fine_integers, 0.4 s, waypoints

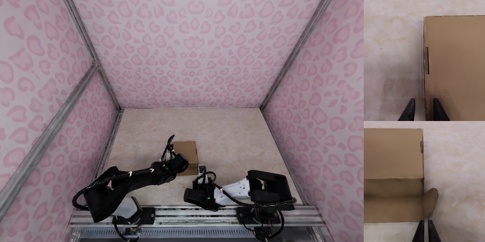R 191 -33 45, 86 3 -51, 5 -100 2, 6. L 261 127 65, 66 2 -75, 5 -100 2, 23. Camera -113 73 892, 63 0 -77, 0 -100 0
19096,-3301,4481,-27201,-863,-15561,583,26115,12717,6512,-29347,-763,-11138,2262

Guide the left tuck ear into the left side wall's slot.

19019,-2726,4869,-27081,-709,-15468,2000,25634,12938,5930,-29295,-566,-10603,2178
